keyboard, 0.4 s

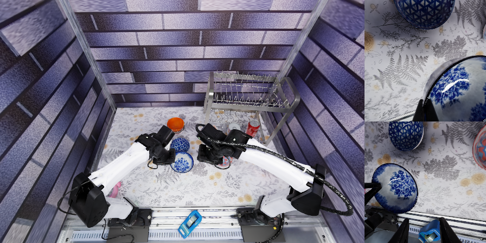R 90 659 326, -30 93 21, 94 32 -7, 37. L -62 730 346, 30 95 14, 95 -29 -8, 4. Camera 884, 0 77 64, 100 1 0

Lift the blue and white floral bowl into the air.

R> a5 r3 s1 L> d3 r2 w1 x4
